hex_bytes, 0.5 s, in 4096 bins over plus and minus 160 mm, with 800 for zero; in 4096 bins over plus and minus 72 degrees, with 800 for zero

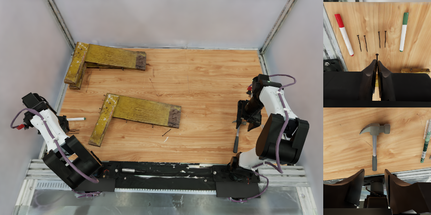R 364 850 366, -1 100 -2, 96 0 -28, 45. L -432 831 342, -28 95 15, 4 -15 99, 2. Camera 934, -1 88 48, 100 1 0

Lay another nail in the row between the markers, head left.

80080080080080080079F725798AB180A8087FAFFF
